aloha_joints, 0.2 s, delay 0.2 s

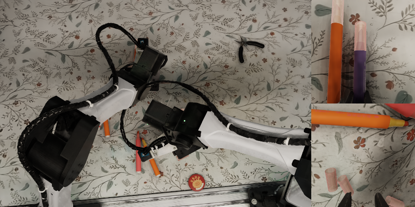R joints 57 104 68 -49 1 -55, 183 -19 54, 5 7 -100, 92 38 7, 27. L joints -36 119 73 -15 -14 -24, 406 56 16, 52 -7 -85, -15 -99 0, 14. Camera 50 46 849, 30 -2 -96, -9 -100 -1
[-0.635, 2.078, 1.270, -0.264, -0.252, -0.427, 0.15, 0.992, 1.816, 1.195, -0.858, 0.017, -0.961, 0.29]

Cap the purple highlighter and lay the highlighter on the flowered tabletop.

[-0.635, 2.078, 1.270, -0.264, -0.252, -0.427, 0.00, 0.991, 1.842, 1.186, -0.914, 0.017, -0.964, 0.27]
